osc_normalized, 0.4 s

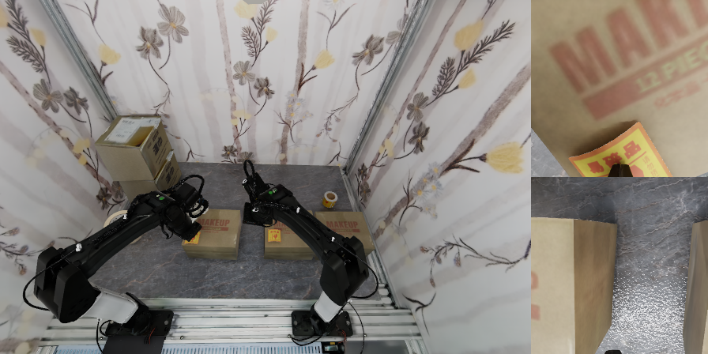R 296 -58 183, 24 29 -93, 3 -96 -29, 0. L 254 162 146, 12 -9 -99, -50 -87 2, 0. Camera -111 -86 883, 67 -2 -75, 0 -100 3

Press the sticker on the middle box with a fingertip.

[0.005, 0.115, -0.215, -0.006, 0.044, 0.011, 1.00, -0.008, 0.002, -0.078, 0.001, 0.001, 0.000, 1.00]
